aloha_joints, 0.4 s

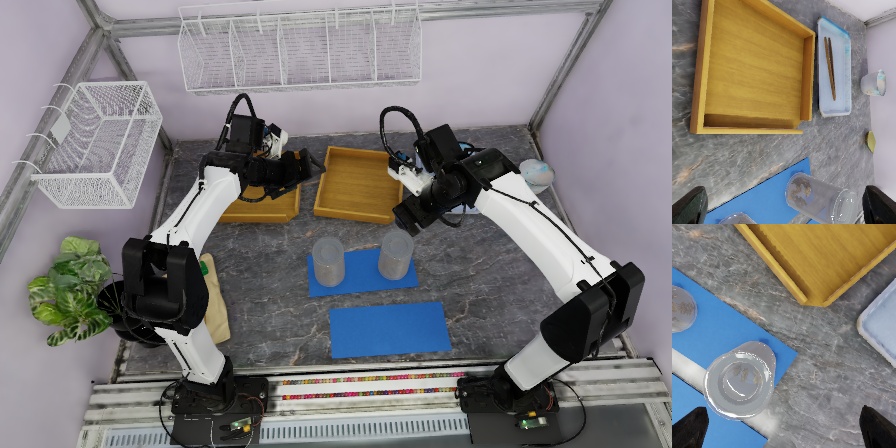R joints 29 93 94 -66 -2 -12, 331 -116 211, 33 22 -92, 65 -76 5, 91. L joints -12 102 88 -37 33 -29, 435 122 201, 41 -63 -66, -7 -74 67, 90. Camera -126 38 888, 53 2 -85, 0 -100 -2
[-0.210, 1.774, 1.538, -0.643, 0.568, -0.508, 0.98, 0.500, 1.631, 1.635, -1.153, -0.032, -0.215, 1.00]

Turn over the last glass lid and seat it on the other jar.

[-0.210, 1.774, 1.538, -0.643, 0.568, -0.508, 1.00, 0.398, 1.728, 1.789, -1.281, -0.088, -0.351, 1.00]
